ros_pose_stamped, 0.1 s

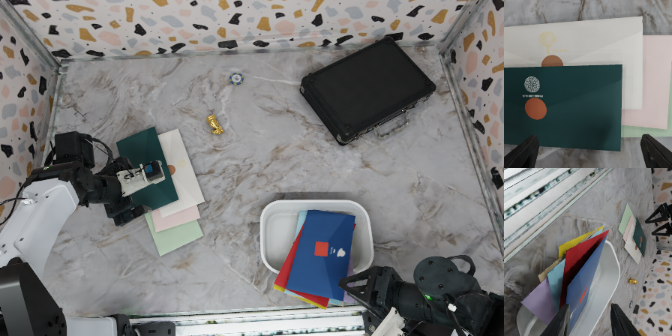R 77 -144 158, 24 71 -66, 40 55 73, 34. L 316 280 65, 23 -37 -90, -94 -33 -10, 86. Camera 51 38 828, 38 -2 -93, -5 -100 0
right_pose: {position: {x: 0.0767, y: -0.1442, z: 0.1580}, orientation: {x: 0.239, y: 0.880, z: 0.410, w: 0.025}}
right_gripper: {position: 0.0340}
left_pose: {position: {x: 0.3160, y: 0.2796, z: 0.0654}, orientation: {x: 0.789, y: -0.573, z: 0.207, w: 0.085}}
left_gripper: {position: 0.0855}

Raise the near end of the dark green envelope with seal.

right_pose: {position: {x: 0.0756, y: -0.1395, z: 0.1638}, orientation: {x: 0.221, y: 0.878, z: 0.424, w: 0.023}}
right_gripper: {position: 0.0341}
left_pose: {position: {x: 0.3159, y: 0.2792, z: 0.0642}, orientation: {x: 0.786, y: -0.575, z: 0.209, w: 0.089}}
left_gripper: {position: 0.0862}
